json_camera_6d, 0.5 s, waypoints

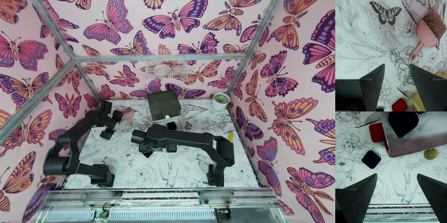R -47 205 665, 1 42 91, 100 1 -2, 72. L -343 106 814, 2 35 94, 37 -87 32, 45. Camera 799, -1 -63 -77
{"right": {"position": [-0.047, 0.205, 0.665], "rotation": [0.011, -0.906, 0.424, 1.000, 0.005, -0.016], "gripper": 0.072}, "left": {"position": [-0.343, 0.106, 0.814], "rotation": [-0.930, -0.337, 0.149, 0.368, -0.873, 0.321], "gripper": 0.045}}

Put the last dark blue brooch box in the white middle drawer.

{"right": {"position": [-0.138, 0.233, 0.739], "rotation": [0.571, -0.792, 0.215, 0.794, 0.467, -0.390], "gripper": 0.074}, "left": {"position": [-0.343, 0.106, 0.815], "rotation": [-0.930, -0.337, 0.149, 0.368, -0.873, 0.321], "gripper": 0.045}}
